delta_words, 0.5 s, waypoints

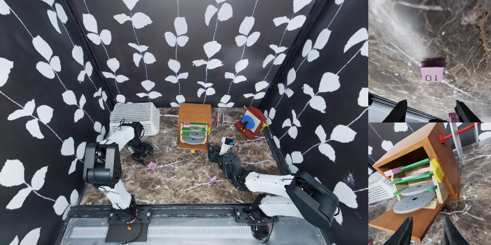R 163 711 422, -33 25 91, 86 48 18, 42. L -194 781 374, 30 94 -17, 49 0 87, 59. Camera 856, 1 77 64, 100 -1 0

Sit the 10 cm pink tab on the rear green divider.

R right 0 open 1 L right 9 down 59 near 2 ccw 1 open 1
